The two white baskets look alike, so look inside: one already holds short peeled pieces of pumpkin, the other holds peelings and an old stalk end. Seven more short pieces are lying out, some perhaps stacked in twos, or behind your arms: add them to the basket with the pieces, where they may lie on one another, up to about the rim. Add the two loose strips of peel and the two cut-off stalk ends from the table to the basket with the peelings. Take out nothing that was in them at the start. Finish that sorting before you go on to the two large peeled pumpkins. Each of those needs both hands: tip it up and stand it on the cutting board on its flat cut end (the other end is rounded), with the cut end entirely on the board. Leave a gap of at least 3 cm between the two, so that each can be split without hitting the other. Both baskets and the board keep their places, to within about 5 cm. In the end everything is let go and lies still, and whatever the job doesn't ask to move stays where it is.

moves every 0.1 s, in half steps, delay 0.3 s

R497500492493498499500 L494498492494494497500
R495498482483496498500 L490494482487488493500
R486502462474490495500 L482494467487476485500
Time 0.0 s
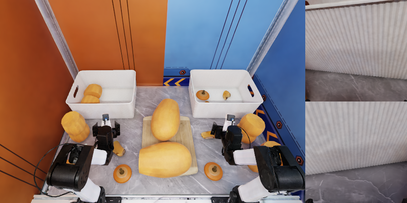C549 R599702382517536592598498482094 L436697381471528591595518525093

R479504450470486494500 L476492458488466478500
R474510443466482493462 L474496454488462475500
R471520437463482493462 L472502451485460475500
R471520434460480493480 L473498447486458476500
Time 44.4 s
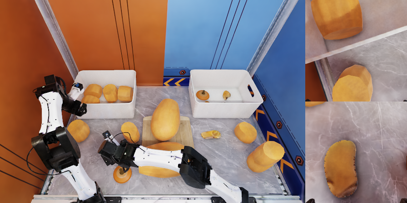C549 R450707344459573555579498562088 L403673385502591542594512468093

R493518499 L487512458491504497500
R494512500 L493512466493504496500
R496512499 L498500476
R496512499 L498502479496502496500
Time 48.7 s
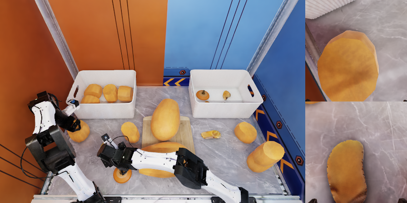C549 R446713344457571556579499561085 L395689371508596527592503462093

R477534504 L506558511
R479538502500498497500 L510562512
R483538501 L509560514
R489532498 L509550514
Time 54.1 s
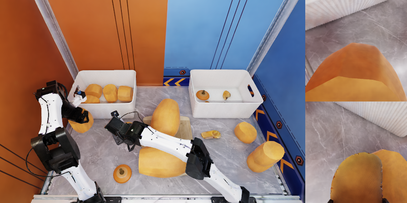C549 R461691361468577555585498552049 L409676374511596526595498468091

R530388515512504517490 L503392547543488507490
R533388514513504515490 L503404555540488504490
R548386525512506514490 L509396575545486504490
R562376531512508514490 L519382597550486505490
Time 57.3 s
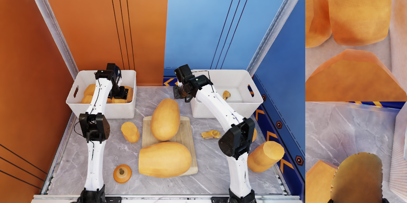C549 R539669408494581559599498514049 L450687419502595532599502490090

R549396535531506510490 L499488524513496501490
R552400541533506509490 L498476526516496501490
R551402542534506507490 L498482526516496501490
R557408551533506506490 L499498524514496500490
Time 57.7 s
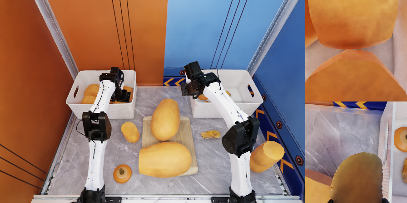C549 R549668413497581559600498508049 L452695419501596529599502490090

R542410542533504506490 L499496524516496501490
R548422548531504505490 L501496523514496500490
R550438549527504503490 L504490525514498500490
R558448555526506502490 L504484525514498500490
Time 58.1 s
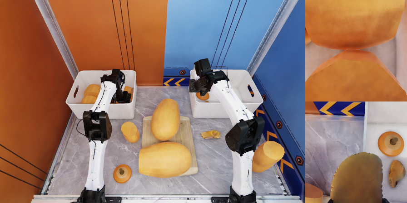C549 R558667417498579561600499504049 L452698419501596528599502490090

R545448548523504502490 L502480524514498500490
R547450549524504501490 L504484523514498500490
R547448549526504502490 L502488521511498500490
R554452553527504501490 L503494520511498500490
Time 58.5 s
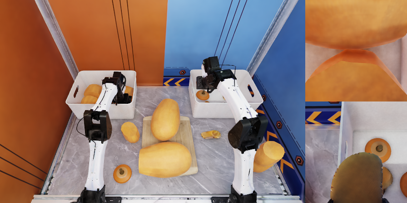C549 R571667423501578563600500499049 L452703419500597526600503490090

R543448548527502501490 L503494520510498501490
R546452551525502499490 L503496517508498500490
R546454554525502499490 L503496514507498501490
R551458559528502499490 L502498513
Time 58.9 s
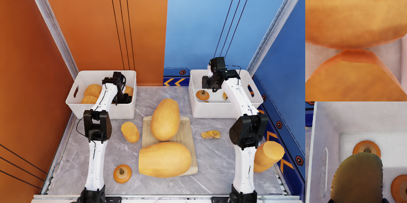C549 R580672428503578562600500495049 L452703419500596526600503491090

R541454550527502498490 L502498513506498500490
R544460550527502498490 L502500510
R543464554527502498490 L502500507503498500490
R549470559527502498490 L500500506
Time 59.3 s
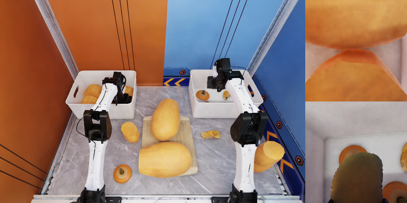C549 R590677434505578562600500492049 L452703419500596526600503491090

R538462553525502496490 L500500506
R541466552525502496490 L502502504
R540466554525500496490 L500504503500498500490
R543472559527500498490 L500506503
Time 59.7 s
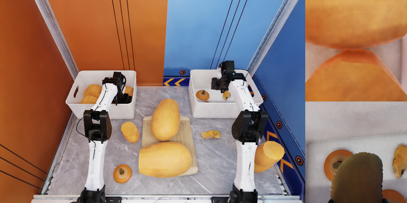C549 R598684438507578562599500489049 L452703419500596527600503491090

R534464551525500496490 L500506503
R525478543523500496490 L502506504
R513486542521500495490 L500508503
R509498546521498495490 L500510503
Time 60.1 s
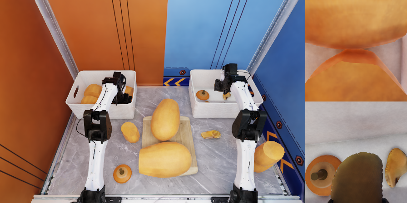C549 R606692442508578562599501487049 L452703419500596527600503491090

R504496539518498495490 L501512501499498501490
R497514530513498495490 L501512501497498500514
R495514523511498497490 L501510501499498501505
R497506524514498497490 L500510503
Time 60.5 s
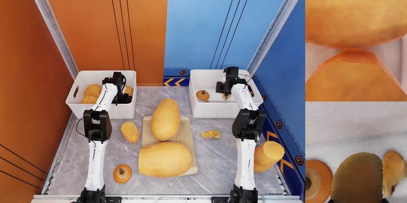C549 R610699445508578562599501486049 L452703419500596527600503491090

R497500527515500495490 L502504513
R498486528517500497490 L499500516506498500500
R498476528518500495490 L499498516507498498500
R498472528518500495490 L499498516507498498500
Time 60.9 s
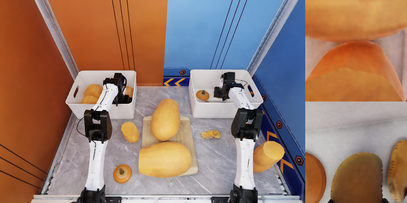C549 R610710444508581558599500486049 L453704417499597523599503490093

R497468527518500495490 L498498514506500500500
R497468527517500497490 L498498514
R497474524514500497490 L498498511
R496478521513500495490 L499496507
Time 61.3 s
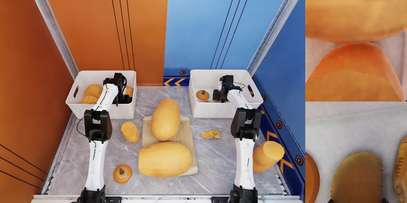C549 R610715444508582557599500486049 L453704417499597524600503491093

R496484519511500497490 L497492503
R496486516511500497490 L497490503
R496486516508500497523 L497490503
R496484513508500497523 L497490503
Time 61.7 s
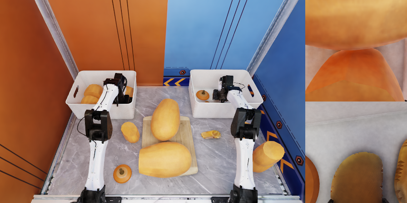C549 R610716445508580559599501486049 L453706418499597524600503492093

R496484510506500497520 L497494500
R495474511508500497500 L498500496
R496468513508500497500 L498500496
R496468513508500497500 L498500496
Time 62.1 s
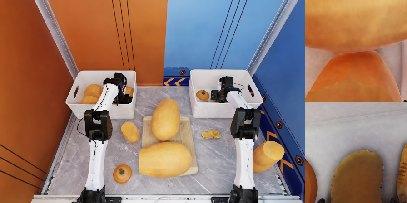C549 R610718445508580559599500486070 L453704419499597526600503491093

R499468513508500497500 L498500496
R499470513510500498500
R502470513508500497500
R502472510507500498500
R502474507507500498500
R502476507
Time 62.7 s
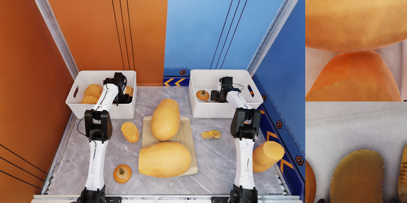C549 R610718446508580560599500486070 L453704419499597526600503491093

R500478506
R500480503
R499482501
R500484500
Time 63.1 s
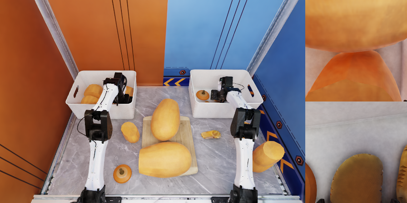C549 R610717446508579561599500486070 L453704419499597526600503491093

R500490500
hold
R499506499
R498508496
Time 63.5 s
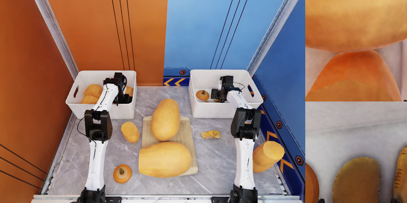C549 R610715447509578562599500486070 L453704419499597526600503491093

R500508497
R500508497
R500508497
R498508496
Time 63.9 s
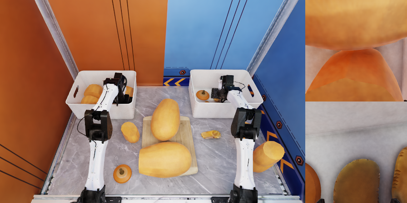C549 R610714447509577563599500486070 L453705418499597525600503491093

R500508497
R500508497
hold
hold
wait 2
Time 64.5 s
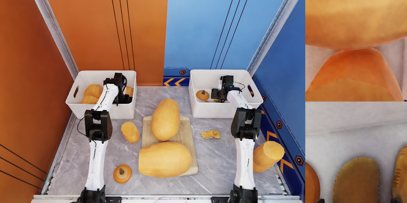C549 R610714447509578562599500486070 L453705418499597525600503491093

hold
R500468494500500500524 L500464494503500500500
R498434490500500500524 L498430487504500498500
R503394467503504497513 L497388483510498498500
R507354452507506496500 L495348487517496499500
R515338426507510493500 L489328476523482502500
R518350410504514493500 L482330458524470503500
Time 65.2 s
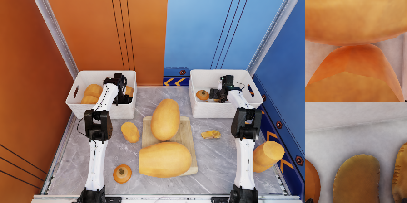C549 R610713445509579561599500486093 L453703417499597524600503491093

R523386393498518493500 L489362427513456501500
R525420383493520493500 L499386414508448500500
R525450392490520496500 L514432420500450497500
R524460404491520497500 L520472429496454496500
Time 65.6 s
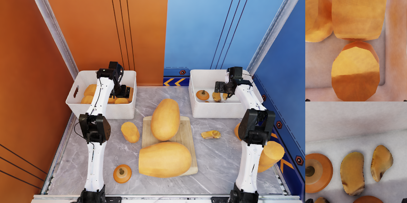C549 R611686435513574566599497483093 L452678415498593536600503498093

R526464414493518499500 L516494439494456495500
R522480436493516499500 L506502456494464497500
R522482433492516500500 L506498462498466496500
R522484424493518502500 L509496462498466496500
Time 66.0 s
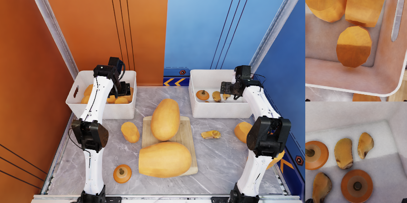C549 R613674420520575563597494477093 L455665402493593537598500518093

R523486409492520503500 L515500451497464494500
R520484426494518503500 L513494466500470497500
R519484427497518503500 L512502464500470497500
R519494424494518503500 L510512463499468499500
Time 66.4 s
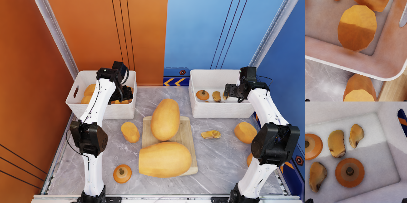C549 R615670409524576561596493472093 L458667395491595531594499533093

R520502409492520506500 L511520456496464499500
R519498427493518504500 L512512470500470497500
R519498424495518506500 L510514474501470499500
R517504420493520504500 L509522473499468499500
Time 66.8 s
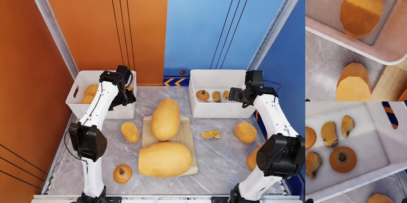C549 R616667397527576559594493466093 L461669388489596526590498544093

R520512406490522507500 L512530467497468500500
R517508426492518506500 L510524474499474501500
R516506424493518504500 L510526474499474501500
R514512420493518504500 L508528474499472501500
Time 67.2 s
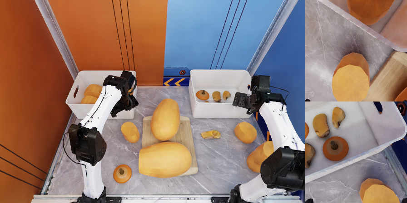C549 R618665385529577556591495459093 L464673382488597521583498555093

R517518406490520505500 L509536467496472502500
R516512424492518506500 L506528473497476503500
R515510426493520504500 L505524477497478503500
R513516422492520506500 L505520480497478503500
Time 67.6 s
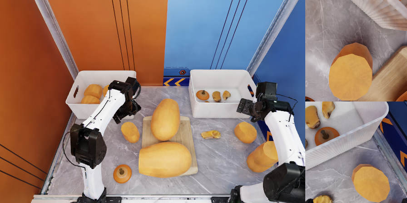C549 R620664373532578553588496453093 L467680377487598515577500564093

R514524406490522507500 L503524476497478503500
R513516422492518506500 L501518479497482503500
R512516423493518504500 L498508487500488503500
R509520420492520506500 L497498497503492503500
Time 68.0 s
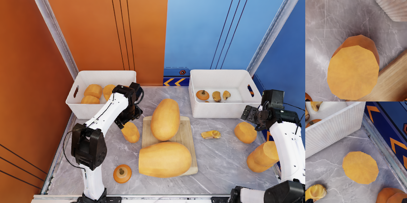C549 R622664362534579551585497447093 L468685373486598511570502571093

R511528406490522507500 L497494497503496503500
R509522426492518506500 L496496496
R509524426492520506500 L494496495
R506530432492520506500 L494498495
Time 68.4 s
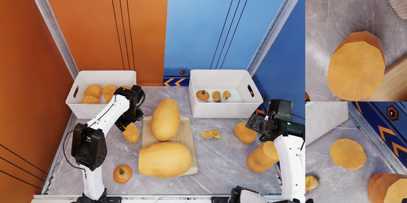C549 R623665349537579548580499440093 L469687372486599510567503574093

R508534428490520507500 L493498496
R506528435492518506500 L494500497
R504520457493514504500 L496500496
R502522466492510506500 L497500497
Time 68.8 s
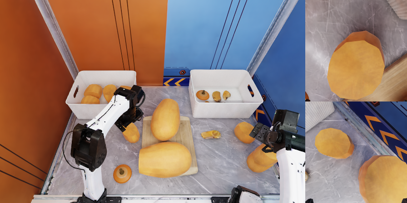C549 R624667338541580545574499433093 L469686371485598510566502575093

R502524469492510506500
R503524467492512506500
R500522470495510506500
R501520476495510506500
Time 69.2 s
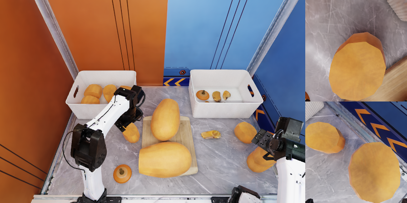C549 R625668332543580542570500429093 L469686371484598510566503575093

R502520477493508507500
R501520479493508507500
R499520477493508507500
R497518483493504507500
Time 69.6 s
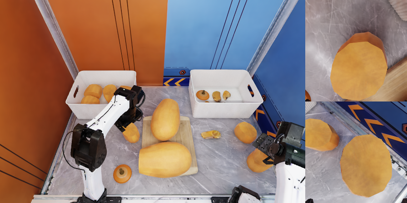C549 R626670328544580540568500426093 L468686371484598510566503575093

R497514489495504506500
R498512493495502506500
R497512494495502506500
R498514496495502506500
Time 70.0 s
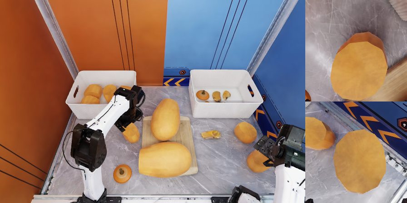C549 R626670325545580539565500424093 L468686371484598510566503575093

R497514497495502506500
R497512497493502504500
R499510499496502504500
R499504499
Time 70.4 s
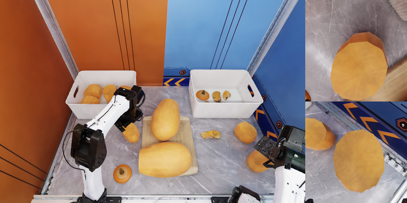C549 R626670325545580539565500424093 L468686371484598510566503575093

hold
hold
hold
hold
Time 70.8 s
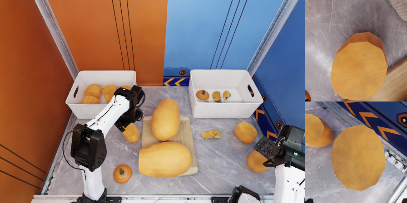C549 R626672324544582537565500424093 L468686371484598510566503575093

R507506510501496499500 L501506501501512499500
R516514518504492496500 L504514501501526499500
R523530525503492497500 L507520501501532499500
R529538530503494497500 L507522501501536499500
